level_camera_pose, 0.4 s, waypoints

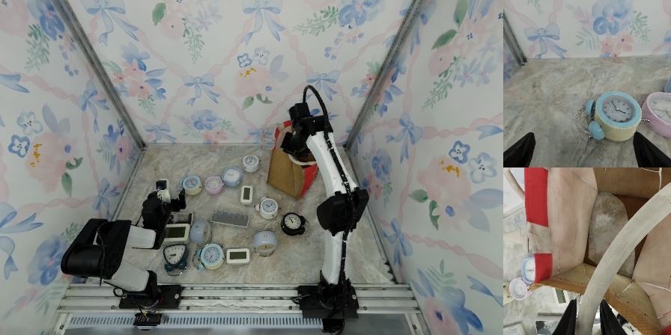R 153 628 583, -10 90 42, 92 25 -31, 23. L -338 779 497, -2 27 96, 100 4 1, 92. Camera 884, 0 78 63, 100 0 0
R538657396490590542592525469023 L415695374498527596600504501092

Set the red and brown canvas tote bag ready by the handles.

R538657395490590542592525469015
